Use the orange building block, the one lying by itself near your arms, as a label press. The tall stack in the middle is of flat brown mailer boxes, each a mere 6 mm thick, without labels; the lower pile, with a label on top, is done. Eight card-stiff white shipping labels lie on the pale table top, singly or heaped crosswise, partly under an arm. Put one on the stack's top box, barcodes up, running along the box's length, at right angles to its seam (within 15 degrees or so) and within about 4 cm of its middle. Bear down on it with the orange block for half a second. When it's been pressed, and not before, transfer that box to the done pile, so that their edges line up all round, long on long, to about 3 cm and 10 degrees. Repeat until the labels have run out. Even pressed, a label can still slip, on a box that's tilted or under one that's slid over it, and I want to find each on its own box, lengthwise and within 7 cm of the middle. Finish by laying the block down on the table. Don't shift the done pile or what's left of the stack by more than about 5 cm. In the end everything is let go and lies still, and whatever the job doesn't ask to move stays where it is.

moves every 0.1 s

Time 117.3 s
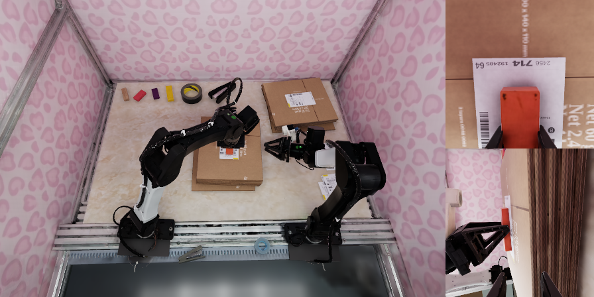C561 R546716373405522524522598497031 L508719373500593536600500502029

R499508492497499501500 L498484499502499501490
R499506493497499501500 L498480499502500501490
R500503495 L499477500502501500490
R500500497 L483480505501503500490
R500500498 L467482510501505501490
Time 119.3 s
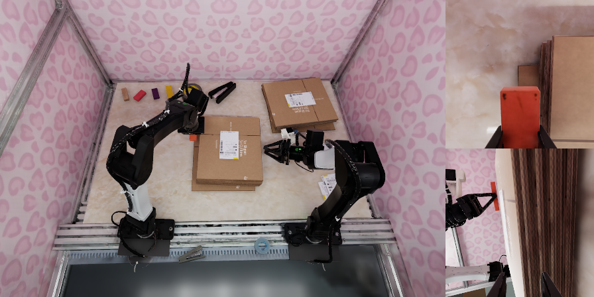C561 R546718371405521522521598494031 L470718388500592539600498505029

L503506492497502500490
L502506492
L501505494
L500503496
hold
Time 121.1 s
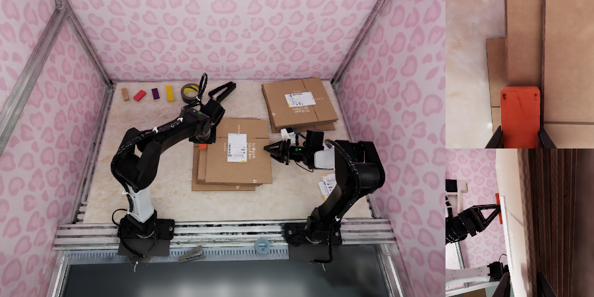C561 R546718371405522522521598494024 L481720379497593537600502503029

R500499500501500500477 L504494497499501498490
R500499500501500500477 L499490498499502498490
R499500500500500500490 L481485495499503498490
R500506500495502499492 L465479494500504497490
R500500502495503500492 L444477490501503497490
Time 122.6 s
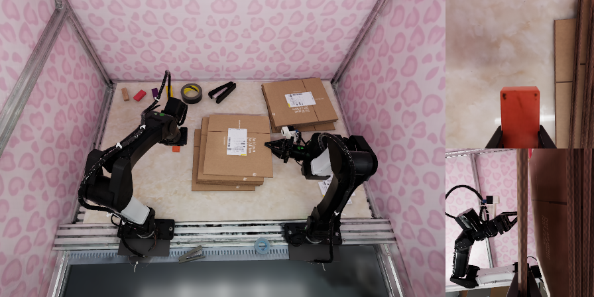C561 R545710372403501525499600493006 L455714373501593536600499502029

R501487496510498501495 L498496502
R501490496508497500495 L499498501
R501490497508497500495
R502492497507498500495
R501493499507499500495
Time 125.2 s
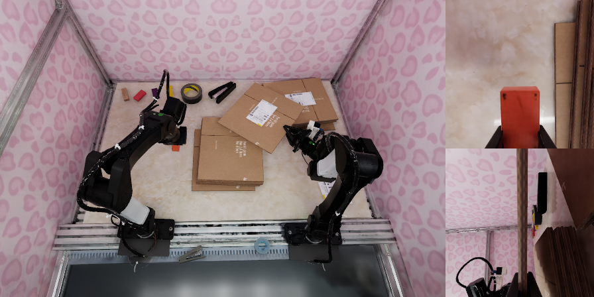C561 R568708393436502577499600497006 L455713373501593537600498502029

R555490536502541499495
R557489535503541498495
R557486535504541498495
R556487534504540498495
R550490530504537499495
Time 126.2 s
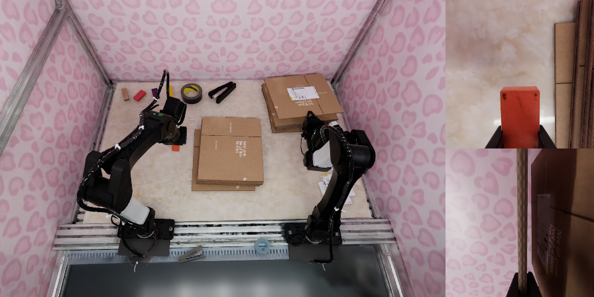C561 R598713412505506600501600494006 L455713373501593537600498502029

R498513504501501500495
R496510504502500500495
R496511503499500500514
R496518501495500500505
R496516498490500501521
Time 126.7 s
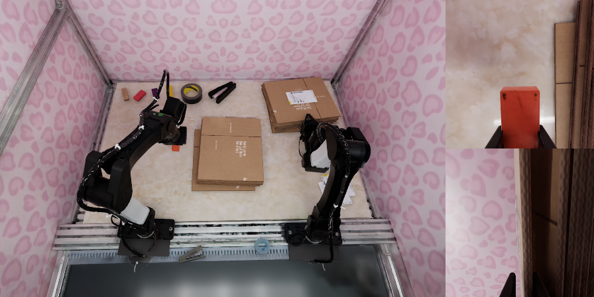C561 R599720413506509599501600490017 L455713373501593537600498502029

R495511496486500501514
R495506496485500501510
R495513494482499501500
R495518492477499502500
R495522488472499502500
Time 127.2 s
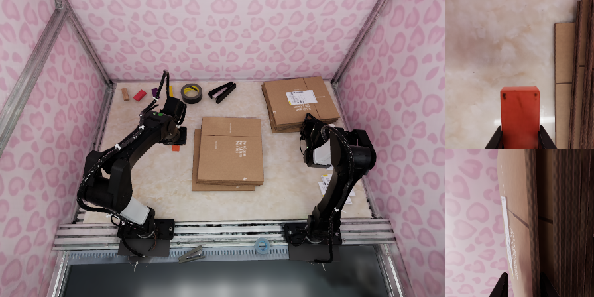C561 R599721413506524597499597476028 L455713373501593537600498502029

R494520487468499503500
R494519485467499503500
R494514484469499503500
R493510481472499503500
R492508474476498501500
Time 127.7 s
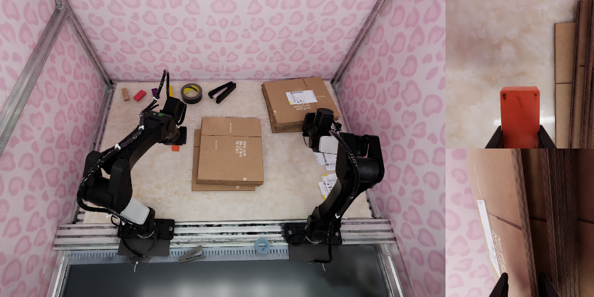C561 R599720411505551586497586449028 L455713373501593537600498502029

R490504469479497500500
R491503462479491495500
R493502458479486489500
R502497456478475480513
R510493454477466472513
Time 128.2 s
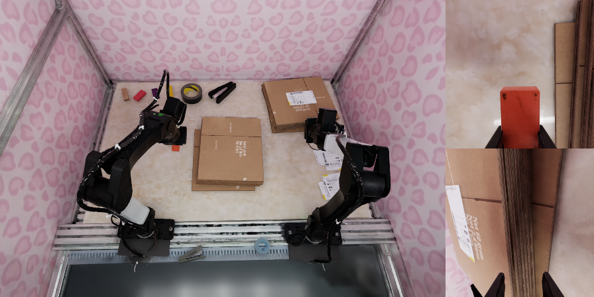C561 R598720399501570572513571431037 L455713373501593537600498502029

R518491454477458467520
R521490455477454465514
R519493457477450467527
R517495458477447470520
R515498460478445473527
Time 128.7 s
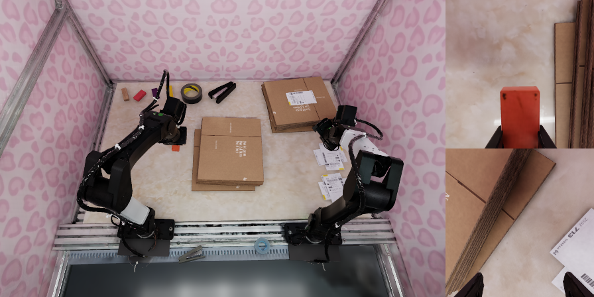C561 R611716387500585552570537439076 L455713373501593537600498502029

R514499460478444476517
R511501463479442480515
R510503465480442483506
R509507469481445487500
R507510471481450491500
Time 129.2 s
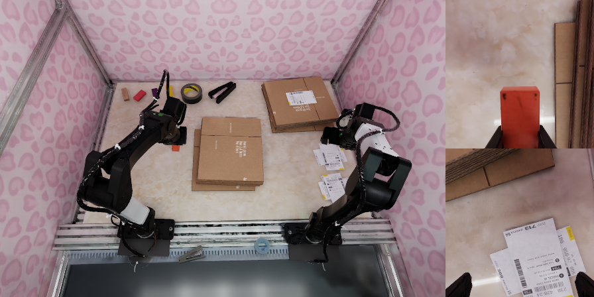C561 R619715379497595531599507488094 L455713373501593537600498502029

R505507480486464495500
R503504488491477498500
R498501491495487500500
R495500493496492501500
R494500493497495502500
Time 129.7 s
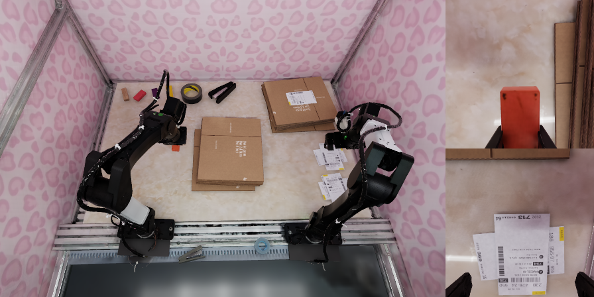C561 R622716377496597523599501510094 L455713373501593537600498502029

R494500494497497502500
R494500495498498502500
R494500495498498502500
R495500496498498502500
R496499497
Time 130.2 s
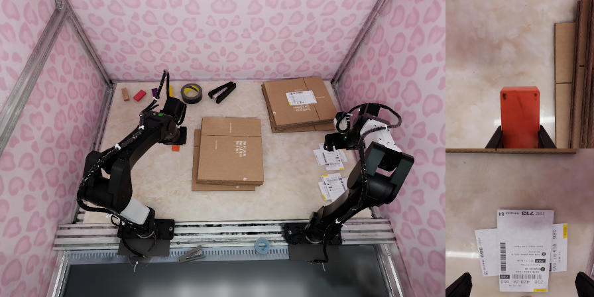C561 R621717376495598521599502512094 L455713373501593537600498502029

R497499499
R498499500
hold
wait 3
R502503504502501499500
R505506507504501498500
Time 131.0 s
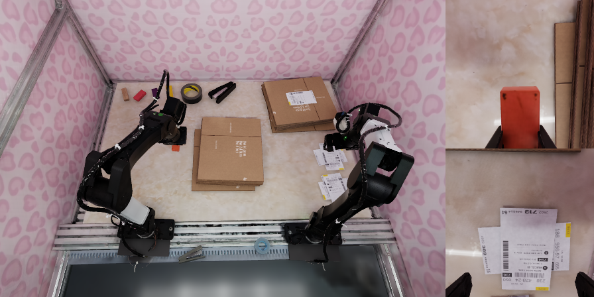C561 R620716376494598521599503513094 L455713373501593537600498502029

R507517507504502498500
R507529505503502498500
R505539499501503500500
R505541496499503500500
R504533496500503500500
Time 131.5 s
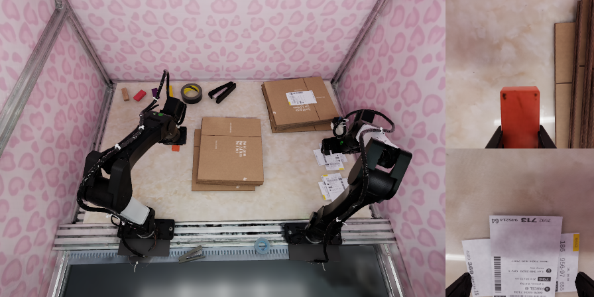C561 R621726377495597522599503513094 L455713373501593537600498502029

R503526497500503500500
R502520498
R502519498
R501518496
R501518495499502501500
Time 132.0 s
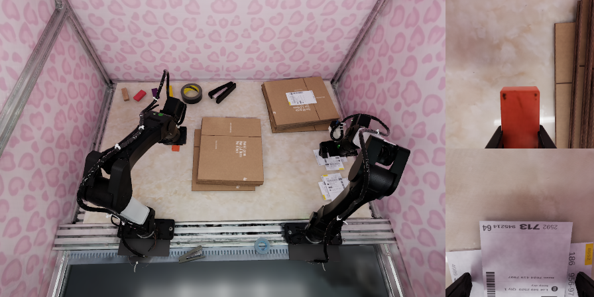C561 R622732377495597523599502512094 L455713373501593537600498502029

R501515494498502501500
R500514494498502501500
R500513494498502500500
R500513493498502500500
R500513493498502500469
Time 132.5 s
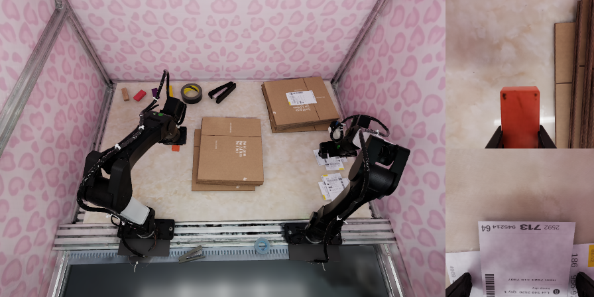C561 R621732377494597523599503512087 L455713373501593537600498502029

R500513493498502500469
R500514491496502500483
R499515489495502501490
R498509486494503501490
R496503482492504502490
R488489481491506502490
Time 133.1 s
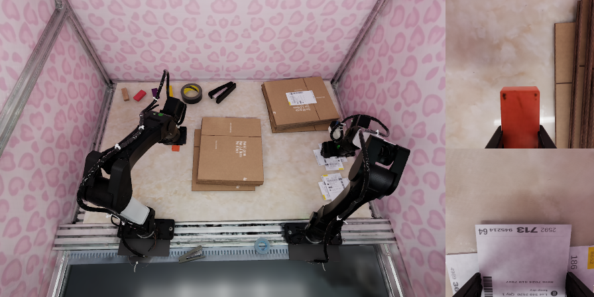C561 R621732377494597523599503512074 L455713373501593537600498502029

R479476481490508502490
R461464483490510501490
R447454491493509500490
R438451497497509498490
R437454499498510498490
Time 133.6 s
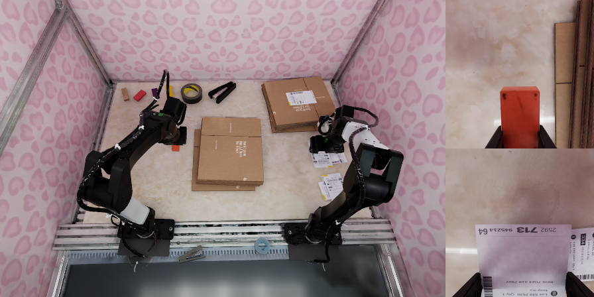C561 R602721375493599516600506507074 L455713373501593537600498502029

R436463499499511498490
R435469502500512497490
R432479502501512497490
R431484503503512497490
R431490502503512497490
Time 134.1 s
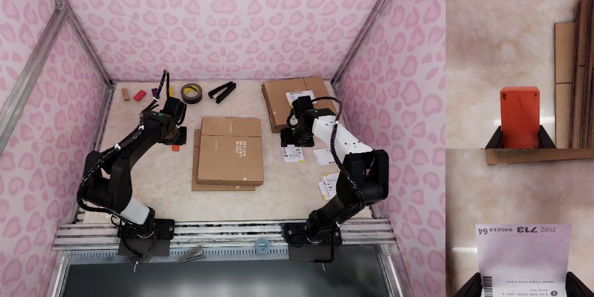C561 R570712375494599516600505505074 L455713373501593537600498502029

R431495502502511497490
R431498504502511497490
R430498504502510497490
R431498504503509497490
R431498504503508497490
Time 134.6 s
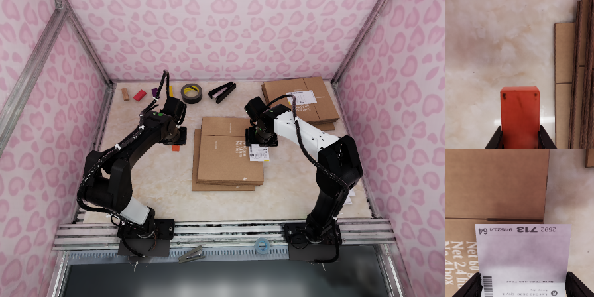C561 R540712376496598517600504503074 L455713373501593537600498502029

R434499503503507497490
R437500503504505497490
R452500503504503497490
R466499504504502498490
R486497504503503498490
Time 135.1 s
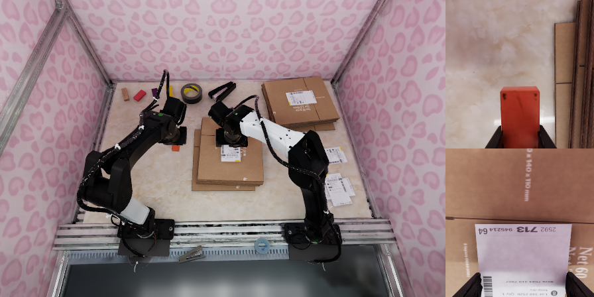C561 R511714376494598520600505504074 L455713373501593537600498502029

R498496504503503497490
R504496503502503497490
R505497504502502497490
R505497504502502497490
R504498504502502497490
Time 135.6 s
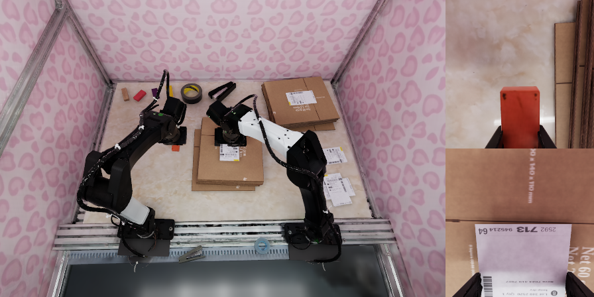C561 R511713377495598520600504503074 L455713373501593537600498502029

R504498503502502498490
R503499502
R502499501
hold
hold
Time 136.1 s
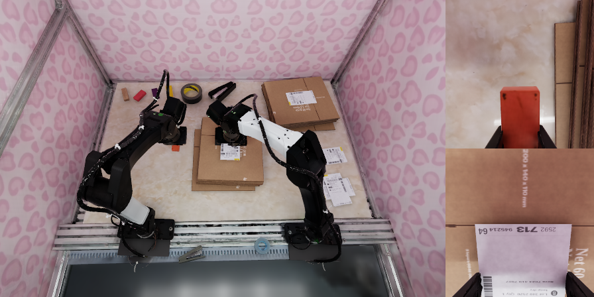C561 R512713377497598522600503501074 L455713373501593537600498502029

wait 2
R499502502
R499504504501500501490
R500509507
R501514508
R503517506
R505518504499500499490
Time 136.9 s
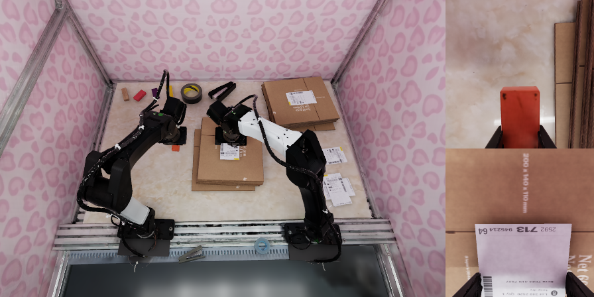C561 R512715379497597523600503501074 L455713373501593537600498502029

R504514502
R502510501
R502508499499499499522
R504508498498499498522
R504501497498499498515
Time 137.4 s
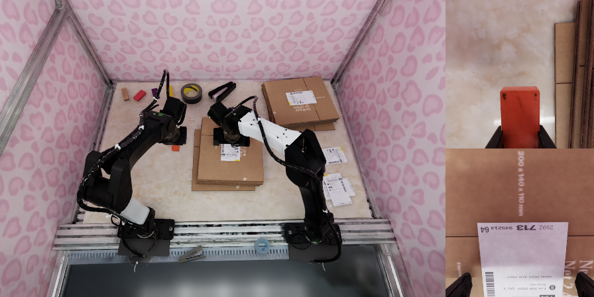C561 R513716379497597523600503500094 L455713373501593537600498502029

R505495496497499497500
R500489495497499500500
R495484495498498503500
R496479490495497514490 L500500500500498500490
R497473484492496524490 L499500500
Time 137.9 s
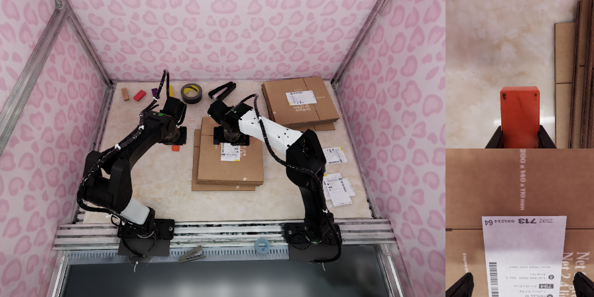C561 R513714377494598518600506500088 L455713373501593537600498502029

R512468484490497538472 L508500500500495500490
R523462489490497549477 L516501499500494500490
R534464493494497555471 L539502499500493501490
R536468497500496558482 L558502499499494501490
R537474493509494557482 L573503500499495502490
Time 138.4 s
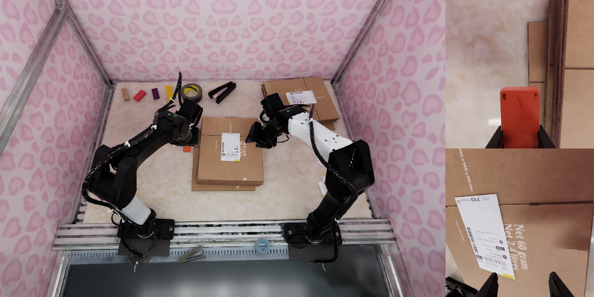C561 R535709373448585508584553485044 L470713372501593537600498503029

R539475491517493557491 L576504499499495502490
R537478494523495553490 L575504499499495502490
R535479498527496549494 L573505499499495503490
R520487503526496542500 L561509501500496502490
R508493505524496535500 L550514501500497502490
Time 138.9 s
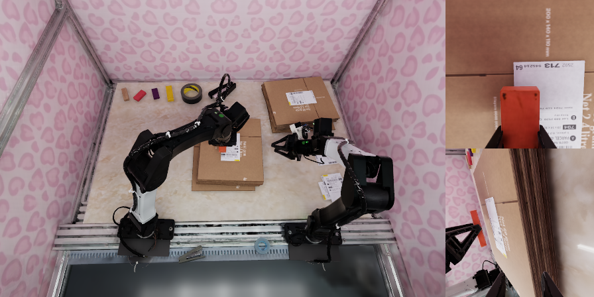C561 R555714371414544524542590486032 L503714372504593538600496500029

R496501504519495527500 L527523498498498504490
R490505502514496522500 L513529497497498506490
R487500502510497515500 L497540490493499510490
R486497503507497510500 L489548485489500513490
R484491503507497507500 L486548484489500513490
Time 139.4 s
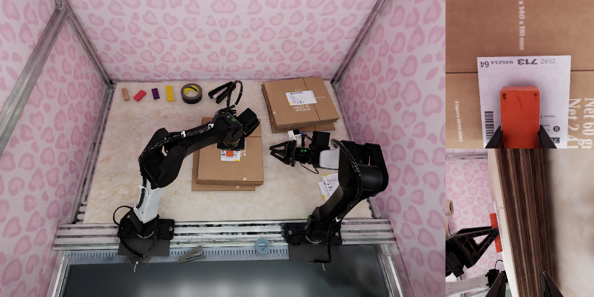C561 R553721371408527528525596489032 L508720371501594535600499501029

R482492500505496505500 L484554482487500514490
R484495495504495504500 L485553483487500513490
R488497494503496503500 L485553484488500513490
R492498494503496503500 L485552483488500513490
R494498493502496502500 L486552483488500513490
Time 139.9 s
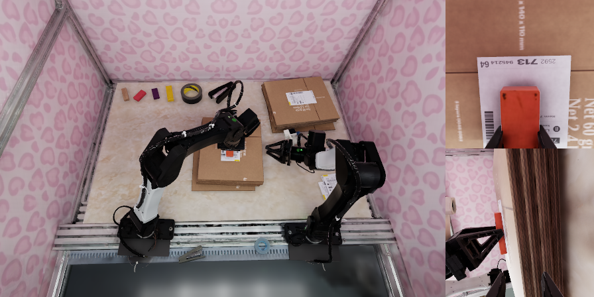C561 R548720372407524527522597491032 L508720371500594535600500501029

R495497494503497502500 L484552483488500513490
R496497494503497502500 L484552484488500513490
R496496494503497502500 L493518495496499507490
R495497494503496502500 L502484505503499500490
R496496495503497502500 L503480505503500500490
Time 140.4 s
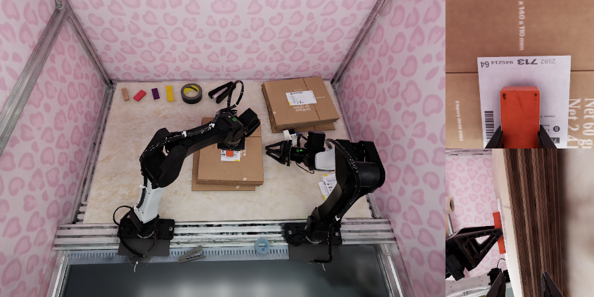C561 R548721372406523526522597492032 L508719371500593536600500501029

R497496496503497502500 L503477505502501499490
R498497497502498502500 L487480511502503499490
R499498498 L471482516502505500490
L448487523501505500490
L434493527501505500490
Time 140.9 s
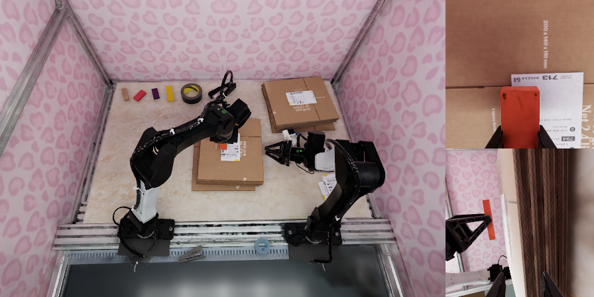C561 R547719371405521525520598495032 L499714377501593537600498500029

L429499528501505500490
L431501528501505500490
L447504524501503499490
L461506521502502499490
L484512512502502499490
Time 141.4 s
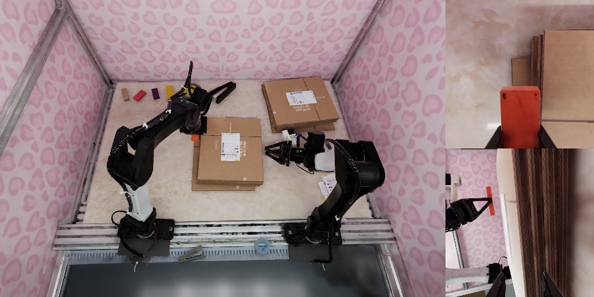C561 R547720371405521524520598494032 L473715386499593537600499504029

L499516505501502499490
L505516500
L505515498499502500490
L504512498
L504508500
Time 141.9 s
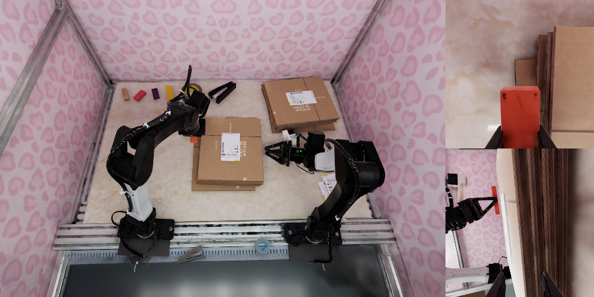C561 R547720371405521524520598494032 L471719386500593537600499504029

L504508500
L503508499
L503508499
L503508499
L503508499
L502507498
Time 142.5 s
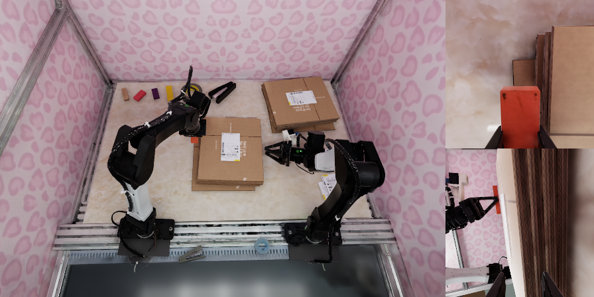C561 R547720371405521524520598494032 L472720386500593537600499503029

L501504499
hold
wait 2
R500500500500500499492 L503502497500499500490
R500500500500500499492 L506502495
L511502492500498500490
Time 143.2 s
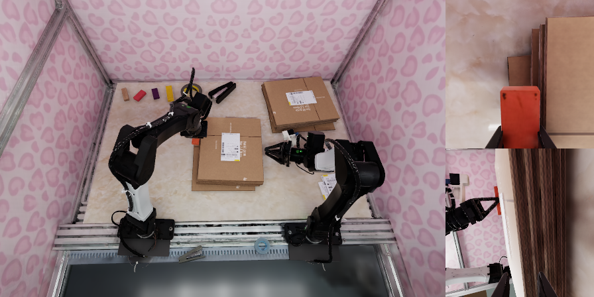C561 R547720370405521524520598493025 L473722385500593536600499501029

L514500490500497500490
R500499502 L516500489500496500490
R500498502 L519500486500497499490
R500498502 L520500485499497499490
R500498502 L519500484499497499490
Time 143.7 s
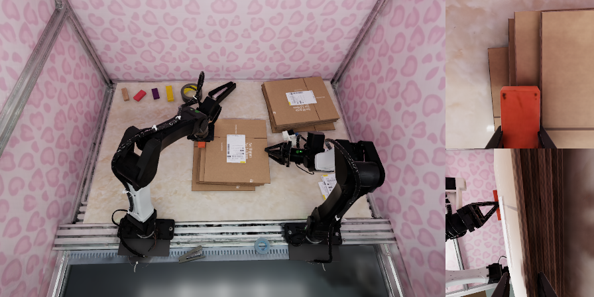C561 R547720370405522524521598493025 L480721382499593538600500502029

R500497502 L517500486499497499490
R500497502 L516501486498499499490
R500497502 L510501489
R500497502 L505501492497499500490
R499497502501499501475 L498496494497500500490
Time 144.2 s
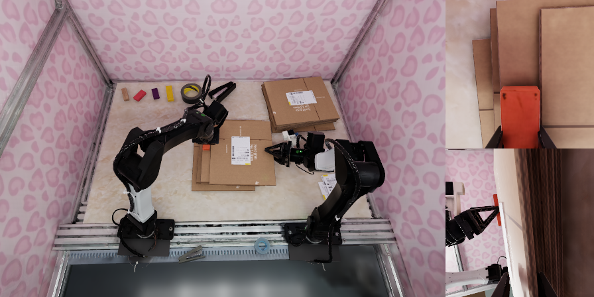C561 R547720370405522524521598494019 L484722379499592538600500501029

R499497501501499501475 L493492494497502500490
R499498500500500501489 L476487493498503500490
R501511497493503499492 L460481491498504499490
R501507498493503500493 L439477489500503499490
R500501499495503501493 L428474490
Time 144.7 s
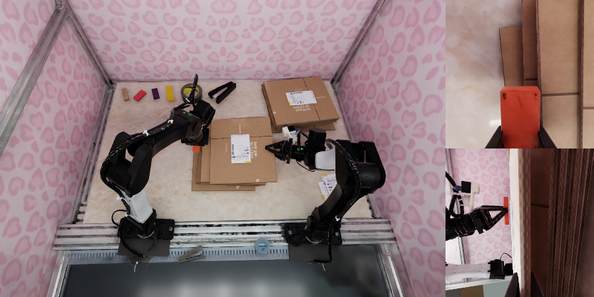C561 R547716372404517522517598501008 L471719376501594535600500499029

R500485501498502506493 L438479491502500499490
R501470503502502511493 L453484492502500499490
R501464500504501514494 L475490495501500499490
R502460498507501515495 L488493495
R502473499506500513495 L495492498
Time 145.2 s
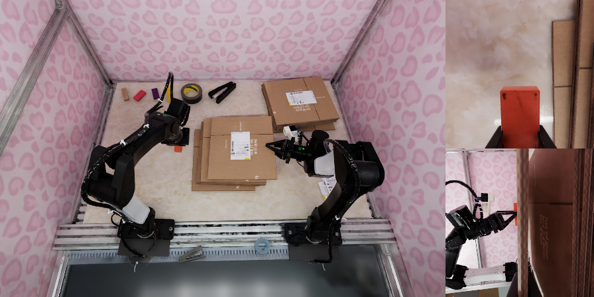C561 R546710371404506527505600496006 L457716374501593536600499501029

R501484497504498510495 L497492498
R501488496505497506495 L496492498
R501487495507496503495 L496492498
R501486495509496501495 L496492498
R501489495508496501495 L496493498
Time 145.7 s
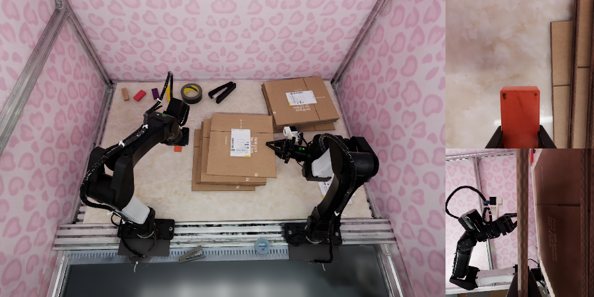C561 R546709372404501528499600494006 L457715374502593537600498501029

R501490495508496500495 L497496499
R501491495508496500495 L498499499
R501493495507496500495
R501494497506498500495
R501497498503499500495
